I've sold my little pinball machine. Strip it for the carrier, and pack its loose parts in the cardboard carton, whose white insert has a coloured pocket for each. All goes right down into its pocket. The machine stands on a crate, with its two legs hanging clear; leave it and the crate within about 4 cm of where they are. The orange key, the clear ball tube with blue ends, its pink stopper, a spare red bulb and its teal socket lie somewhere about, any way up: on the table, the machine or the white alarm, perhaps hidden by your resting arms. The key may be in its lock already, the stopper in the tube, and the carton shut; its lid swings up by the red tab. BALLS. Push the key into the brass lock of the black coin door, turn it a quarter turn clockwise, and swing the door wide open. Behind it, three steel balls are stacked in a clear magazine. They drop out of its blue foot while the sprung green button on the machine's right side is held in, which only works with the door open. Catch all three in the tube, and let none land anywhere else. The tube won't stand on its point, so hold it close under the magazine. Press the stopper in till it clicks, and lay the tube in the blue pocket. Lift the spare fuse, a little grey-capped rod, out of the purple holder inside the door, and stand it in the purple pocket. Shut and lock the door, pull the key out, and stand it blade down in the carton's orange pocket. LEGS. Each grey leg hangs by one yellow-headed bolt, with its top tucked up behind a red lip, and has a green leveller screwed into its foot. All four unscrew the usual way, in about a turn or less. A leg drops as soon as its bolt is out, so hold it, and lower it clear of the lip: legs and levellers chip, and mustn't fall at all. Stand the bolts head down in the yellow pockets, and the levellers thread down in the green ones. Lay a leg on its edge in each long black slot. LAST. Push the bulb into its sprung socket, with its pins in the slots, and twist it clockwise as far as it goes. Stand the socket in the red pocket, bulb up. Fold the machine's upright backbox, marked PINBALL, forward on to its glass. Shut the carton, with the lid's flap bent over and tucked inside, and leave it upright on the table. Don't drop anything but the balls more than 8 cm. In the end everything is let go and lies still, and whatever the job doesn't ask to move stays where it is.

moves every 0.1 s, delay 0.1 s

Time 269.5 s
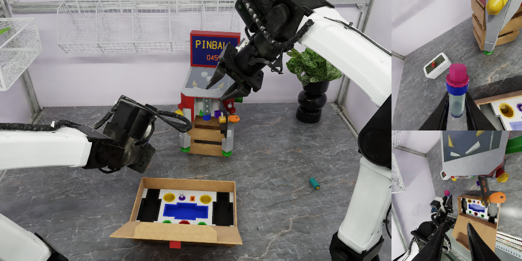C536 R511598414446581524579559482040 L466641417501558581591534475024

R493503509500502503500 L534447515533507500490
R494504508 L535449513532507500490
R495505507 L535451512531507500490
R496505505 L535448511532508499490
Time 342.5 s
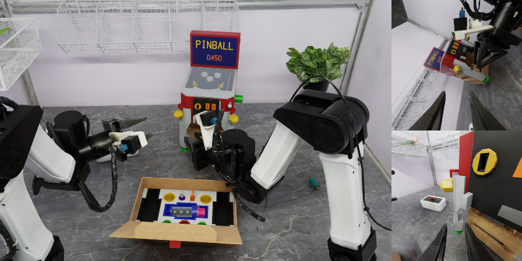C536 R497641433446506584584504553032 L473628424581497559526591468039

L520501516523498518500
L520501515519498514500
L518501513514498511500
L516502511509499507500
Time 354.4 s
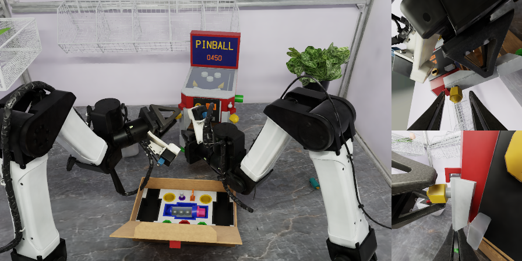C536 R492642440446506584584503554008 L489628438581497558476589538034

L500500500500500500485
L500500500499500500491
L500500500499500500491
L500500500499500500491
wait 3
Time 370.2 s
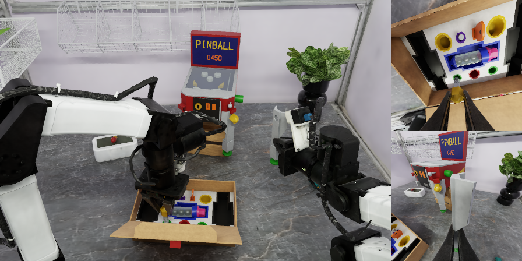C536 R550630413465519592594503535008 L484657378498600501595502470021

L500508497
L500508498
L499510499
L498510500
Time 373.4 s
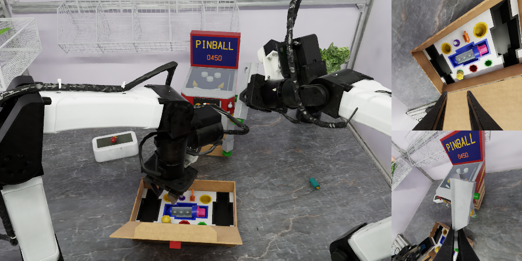C536 R527603421454552572586544523008 L485646379485598516585521451033

R470501493468498511493 L497469514520519514505
R469502494468498511493 L497469514520519515505
R469503494467498511493 L498468515520519515500
R469504493467497511493 L499467516520520514500
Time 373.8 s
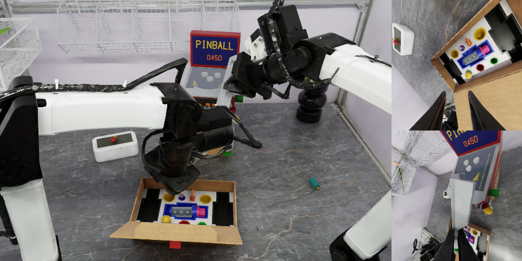C536 R516598423445563555579561508008 L485639382477590537568542439038

R470505494467498511493 L500467516520520514500
R471506495467498511493 L500466515521520514500
R472507495467498511493 L501464515521520513500
R471508494467498511493 L502462515521520512500
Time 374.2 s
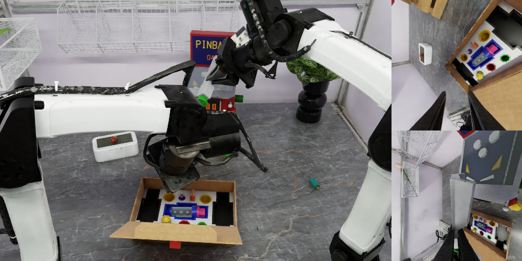C536 R507595425437568539572570495008 L484634384474581552549557435038

R471507494467498511493 L502460515522520512500
R471506495467498511493 L501459514522520511500
R480508493474498507493 L502458513522520510505
R490511491481498503493 L502459513522520510505
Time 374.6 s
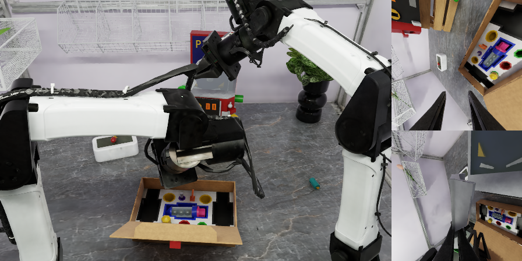C536 R497594426429567521563574477008 L485628387476569568526572436039

R498512490487498501493 L503459513522520510500
R500509492491499500493 L504460513522520510500
R500509495493499500493 L505459512522520509500
R500509497494499499493 L506458512523520508500
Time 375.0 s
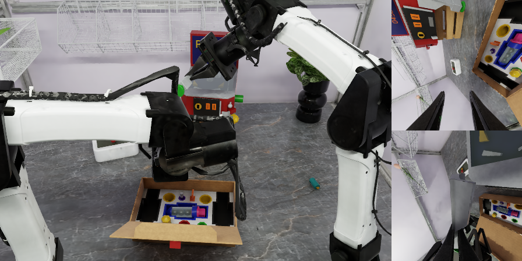C536 R496594424427567514562573471008 L484621390483555582502583444042

R500508498495499499493 L507457512523520508500
R500508500497500499493 L508456513523519508500
R500505500 L509454513522519507505
R500502500 L510453512522518507505
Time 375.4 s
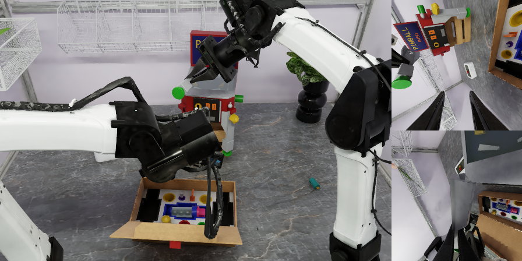C536 R496596423427568511562572468008 L484616393496541591479589460043

R500502500 L510452511522518506500
R500502500 L509450512522518506500
R500502500 L509449511522518505500
L511448510521520504500
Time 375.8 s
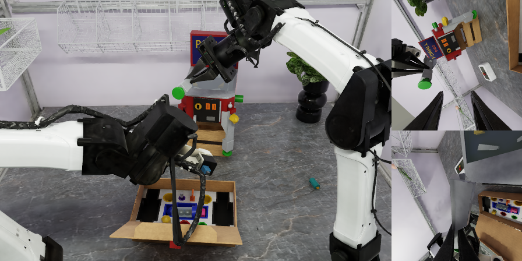C536 R496597423428568511562571468008 L485609397513525596457589483047

L511455506516515500500
L511460508513512497500
L511467509510509495500
L508472511508507494500
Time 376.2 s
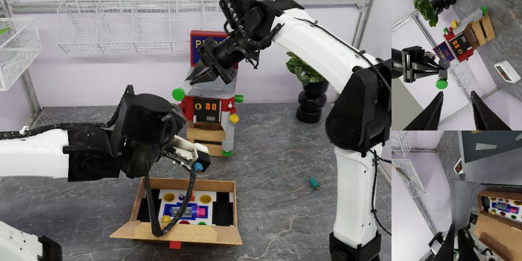C536 R496597423428568510563571467008 L487603399523517596449586496047

L507475509507506494500
L508476508507506493500
L508478507506506493500
L507478507506505493500
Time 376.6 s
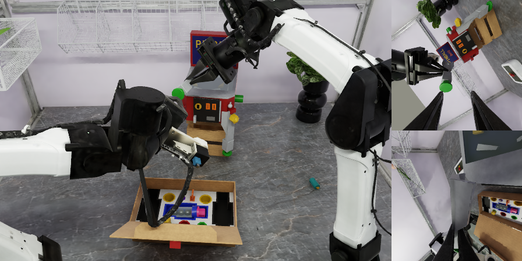C536 R496597423428568511562571468008 L488601403526515595447585502047

L507478506506505493500
L505478504505504492500
L504479502505503491500
L503480500504502491500
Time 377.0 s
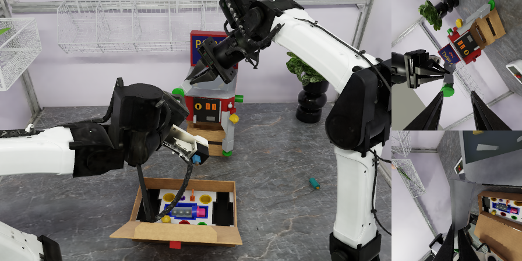C536 R496597423428568511562571468008 L489601405530514595446584505047

L502480500504501491500
L501481500504501491500
L501481500504501491500
L501482500503500492500
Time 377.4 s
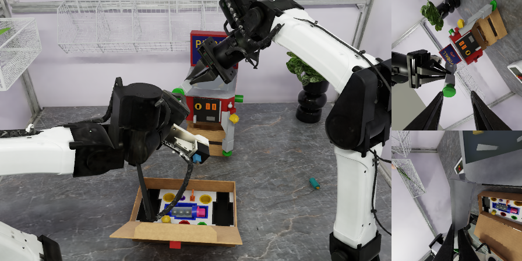C536 R496597423428568511562571468008 L490599405531512594448585506047

L500485500503500493500
L499488500502500495500
L499490499501500496500
L498494499
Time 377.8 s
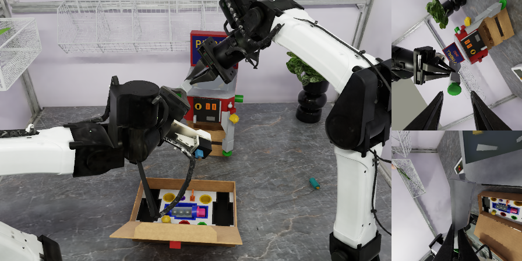C536 R496597424428568511562571468008 L490597405531509595451587508047

L499495499
L499497500
L500498500
hold
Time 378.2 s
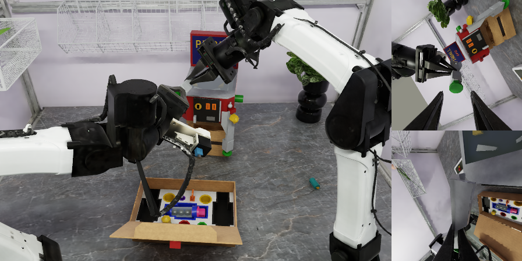C536 R496597424428568511562571468008 L490596405531508595452588508047

hold
hold
hold
hold
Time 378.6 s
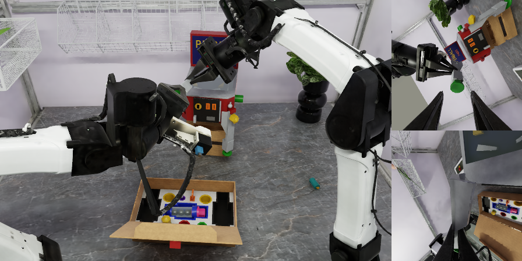C536 R496597423428568511562571468008 L490595405532508595453588508047

hold
L500501503
L499500506
L499499506
L501501507501501501500
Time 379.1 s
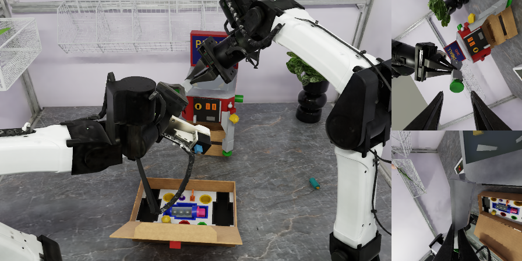C536 R496597423428568511562571468008 L489595406531508595453588508047

L504502507
L504503506
L506503507
L507502508
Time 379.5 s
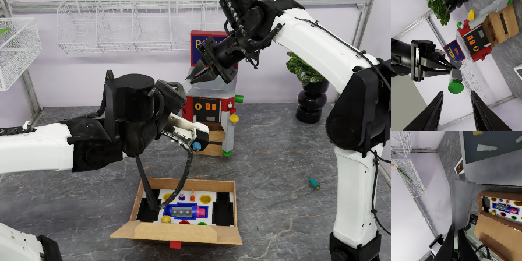C536 R496597423428568511562571468008 L489595408531508595453588508047

L506501507
L507500508
L507498508
L506498508
